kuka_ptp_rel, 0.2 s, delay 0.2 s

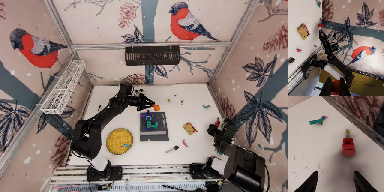R joints -31 67 8 24 -9 9, 261 -431 53, 76 -27 -59, -48 -85 -22, 55. L joints -22 95 71 -9 69 -68, 319 13 276, -6 -98 -19, 16 -20 97, 14. Camera -119 63 883, 64 0 -77, -2 -100 -1

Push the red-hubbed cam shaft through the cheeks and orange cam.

R: PTP_REL {A1 1.22, A2 0.99, A3 1.16, A4 -1.06, A5 3.28, A6 -1.34}
R: GRIP(54.9)
L: GRIP(0.0)
